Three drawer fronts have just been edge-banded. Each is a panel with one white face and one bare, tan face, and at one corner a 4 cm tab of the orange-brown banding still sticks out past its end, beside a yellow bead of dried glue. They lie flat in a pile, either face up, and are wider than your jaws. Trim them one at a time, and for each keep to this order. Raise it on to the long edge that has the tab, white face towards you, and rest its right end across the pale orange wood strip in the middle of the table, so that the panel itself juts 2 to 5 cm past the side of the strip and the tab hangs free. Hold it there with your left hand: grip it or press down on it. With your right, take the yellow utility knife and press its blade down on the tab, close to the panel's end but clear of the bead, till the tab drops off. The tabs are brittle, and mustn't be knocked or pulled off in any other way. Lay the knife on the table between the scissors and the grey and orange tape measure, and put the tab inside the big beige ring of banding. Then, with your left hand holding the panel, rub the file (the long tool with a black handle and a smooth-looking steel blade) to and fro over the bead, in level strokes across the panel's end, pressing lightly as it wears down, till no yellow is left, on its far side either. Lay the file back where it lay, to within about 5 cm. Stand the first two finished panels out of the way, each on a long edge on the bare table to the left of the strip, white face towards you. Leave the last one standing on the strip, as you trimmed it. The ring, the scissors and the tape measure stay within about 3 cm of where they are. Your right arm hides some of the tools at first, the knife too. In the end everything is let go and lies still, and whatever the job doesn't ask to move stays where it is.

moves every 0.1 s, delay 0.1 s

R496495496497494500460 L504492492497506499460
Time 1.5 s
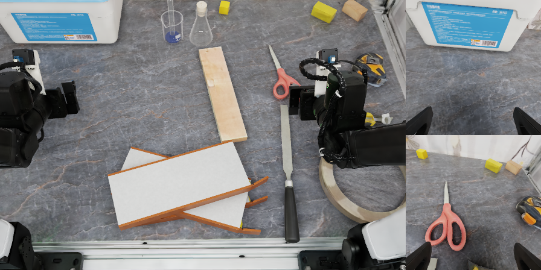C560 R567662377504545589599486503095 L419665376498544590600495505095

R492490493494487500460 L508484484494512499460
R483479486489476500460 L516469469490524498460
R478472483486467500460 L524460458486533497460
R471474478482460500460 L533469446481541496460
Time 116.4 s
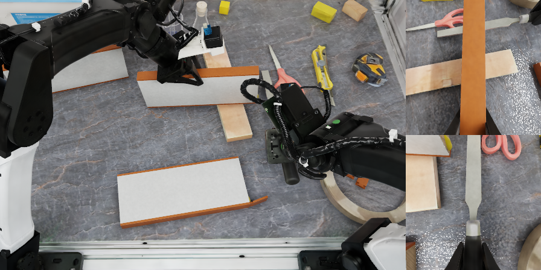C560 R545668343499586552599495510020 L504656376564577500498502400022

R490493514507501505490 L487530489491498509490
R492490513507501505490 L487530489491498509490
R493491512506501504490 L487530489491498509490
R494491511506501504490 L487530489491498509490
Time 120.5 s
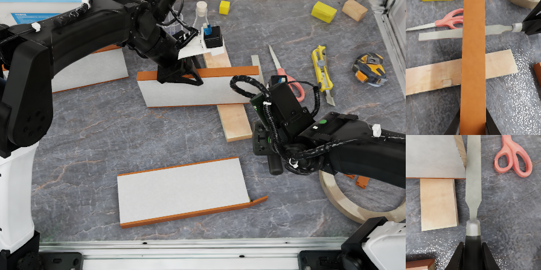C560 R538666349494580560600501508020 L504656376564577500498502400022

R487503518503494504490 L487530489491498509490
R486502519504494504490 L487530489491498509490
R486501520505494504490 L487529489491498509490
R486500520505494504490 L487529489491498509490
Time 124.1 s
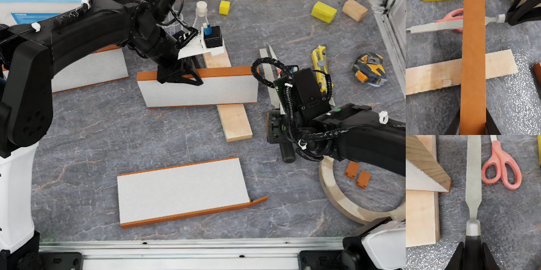C560 R545667355493580559599500511020 L504656376564577500498501400022

L487529489491499509490
R505489500504501500490 L487529489491499509490
R510478501508501500490 L487529489491499509490
R514470494510501500490 L487529489491499509490
R516469487511502499490 L487529489491499509490
R513485467507504497490 L487529489491499509490
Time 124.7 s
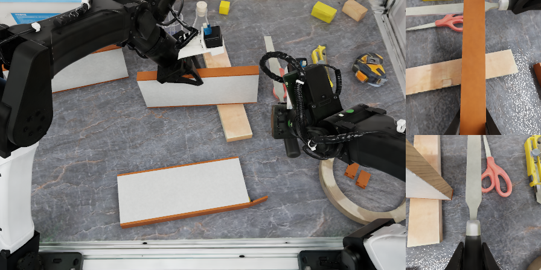C560 R547659356491575566599503510020 L504656376564577500498501400022

R510500451502506496490 L487529489491499509490
R507511438498507496490 L487529489491499509490
R508514435497510497490 L487529489491499509490
R513516436497514497490 L487529489491499509490
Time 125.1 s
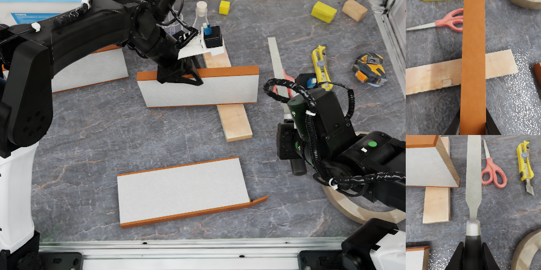C560 R546655342490571570599502512020 L504656376564577500498501400022

R517519437498517497490 L487529489491499509490
R523528449497518495490 L487529489491499509490
R527535462498518495490 L487529489491499509490
R529542481498518495490 L487529489491499509490
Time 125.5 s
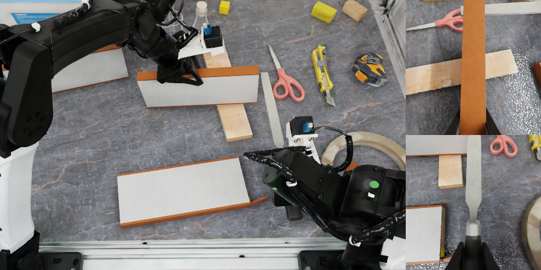C560 R543659321489574566599505511020 L504656376564577500498501400022

R525544492499514495490 L487529489491499509490
R518537500500510497490 L487529489491499509490
R509530503501507499490 L487529489491499509490
R504519504502504501490 L487529489491499509490
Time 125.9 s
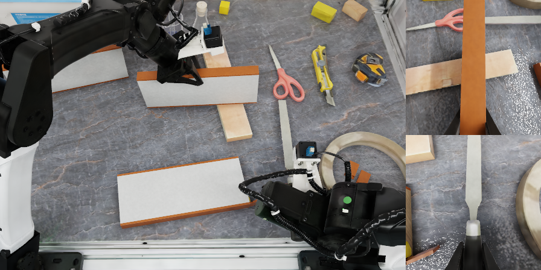C560 R549672317500578562600499501020 L504656376564577500498501400022

R503514503502503501490 L487529489491499509490
R504511502502502501490 L487529489491499509490
R505510501 L487529489491499509490
R507509500501502498517 L487529489491499509490
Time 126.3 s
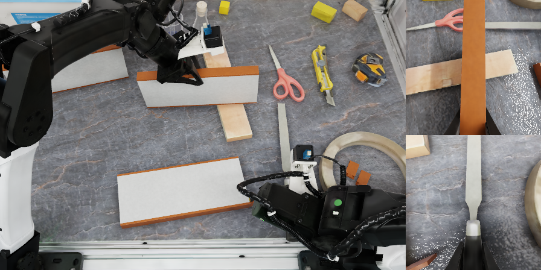C560 R548677318500578563600501499020 L504656376564577500498501400022

R509507500501502497517 L487529489492499509490
R510506500501502497515 L487529489491499509490
R512506499501502496500 L487529489491499509490
R513507498500502495500 L487529489491499509490
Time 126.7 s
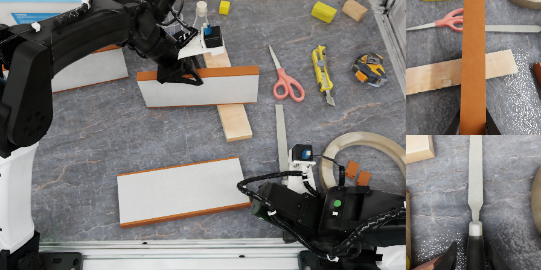C560 R546677319498577564600504498036 L504656376564577500498501400022

R514507497500502494500 L487529489491499509490
R512506498500501495500 L487529489491499509490
R510504499501501496500 L487529489491499509490
R507502499501501497500 L487529489491499509490
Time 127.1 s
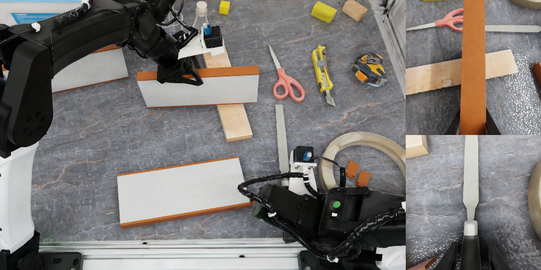C560 R548678319500577563600502498036 L504656376564577500498501400022

R504500500 L487529489491499509490
R502499500 L487529489491499509490
L487529489491499509490
L487529489491499509490
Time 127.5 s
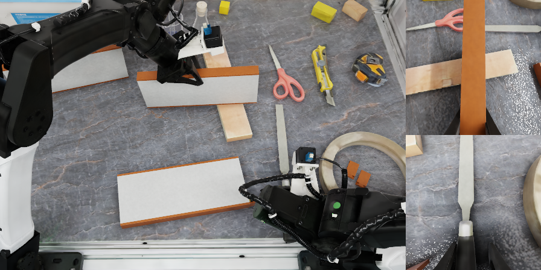C560 R549679319501577564600501496036 L504656376564577500498501400022

L487529489491499509490
L487529489491499509490
L487529489491499509490
R499486501 L498489499499501500490
R499472502 L508448508506503490490
R498456503499499500500 L501441507506502490490
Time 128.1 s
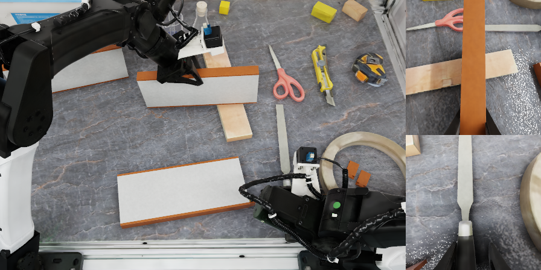C560 R550677319503577564600499496036 L503656376563578499499500400022

R498446503 L497436508507502489490
R502457499491491493500 L480440509509501489490
R504471495484484487500 L465443508510500488490
R503490489475475482500 L454446505511499488490
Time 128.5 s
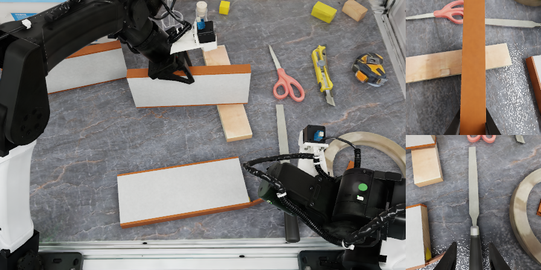C560 R548661321501577564600502497036 L497653376560580498501496400022

R497499484468467480500 L449451502511499488490
R491505482464461482500 L451457500511500488490
R486505482463458486500 L454461500511501488490
R482505483463455494500 L456464499510501489490
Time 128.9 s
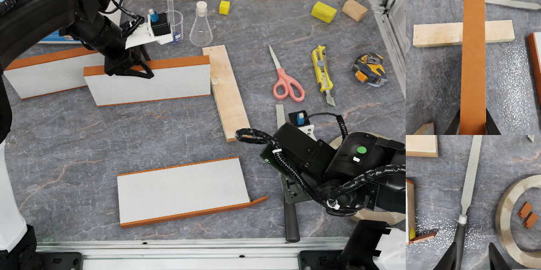C560 R550659320508589546597483517036 L477650376559581503510497401022

R479504484463454501500 L456465500510501490490
R476501486464453509500 L456465500510501491490
R473500487464453515500 L455467499511501491490
R471499491467453523464 L455468499511501492490
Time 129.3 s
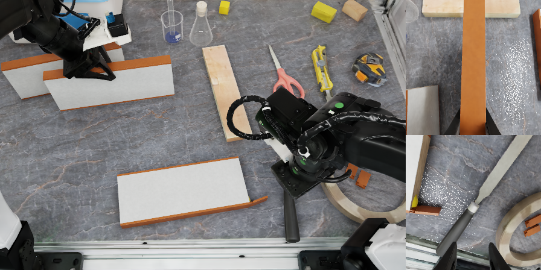C560 R548662318507599514582486555036 L457650375557582506516496401022

R470498494469454528464 L454469498510501493490
R469496500475456536486 L454470499510500494490
R467494505479459542500 L453471500510500494490
R467493512485463549500 L453471502511499495490
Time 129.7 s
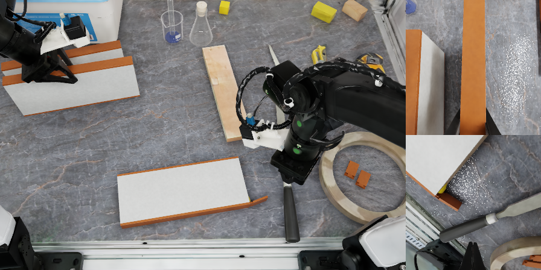C560 R544664319491597478551523583000 L435651372555583509522495403022

R466491517489467553500 L453472505511499497490
R466491517493472554500 L463477507510500497490
R466491516496476552500 L471483508509501497490
R466496508498482545500 L484492508507502497490
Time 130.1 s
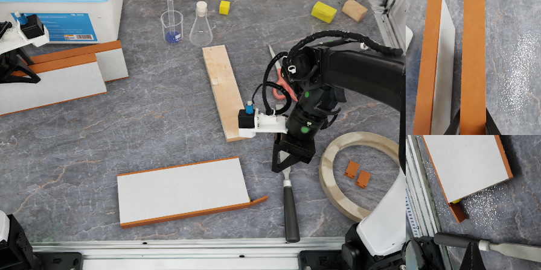C560 R540666326464584459513548587000 L418648370553584514528499404022

R467501503499487537500 L492496508507503496490
R471503497499493527500 L499497510507503496490
R474505497500497520500 L502500511508502495490
R479501498500500515500 L503503511507501495490
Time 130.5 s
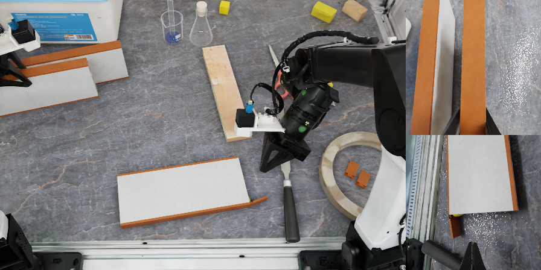C560 R535669327451571450488551585000 L414651370552584513526499404022

R483498497499501512500 L503506511507501495490
R486495498499501511500 L500512510505500497490
R488494497498502510500 L497518508504500499490
R488493496497502509500 L497511509504500499490
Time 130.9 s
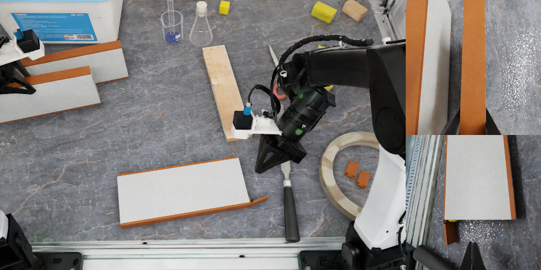C560 R534671327449571451485549586000 L414657369552584512526497403022

R488493496497502509500 L498501510505500498490
R489493497497502508500 L497499511505501499490
R492494497498501507500 L497499511505501499490
R494496498498501505500 L498499511505501499490
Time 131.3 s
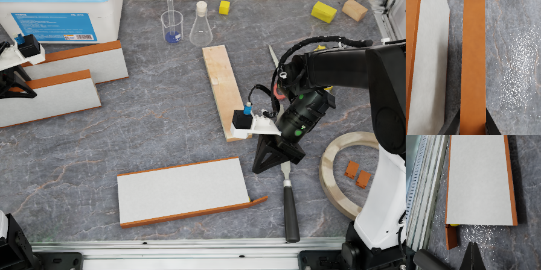C560 R532670327445568451483549586000 L414659369553584512526497404022

R497497499498501502500 L498499511505500499490
R499499499 L498499511504500500490
L498499510504500500490
L498499509504500500490
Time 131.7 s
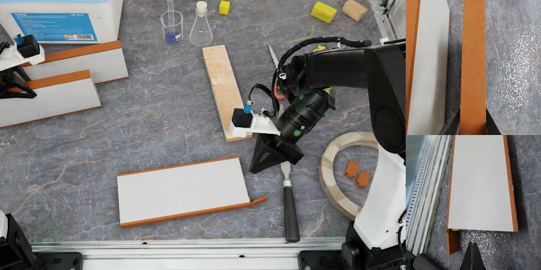C560 R531670327442565451482549585000 L414659369554583512526497403022

L499499509504500500490
L499498508504500500490
L499498508504500500490
L499498508504500500490
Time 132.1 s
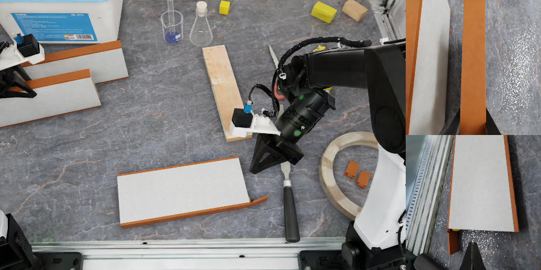C560 R531669326442565450482549585000 L414659369554583512526497404022

L499499507503500500490
L500499505
L500498502
hold
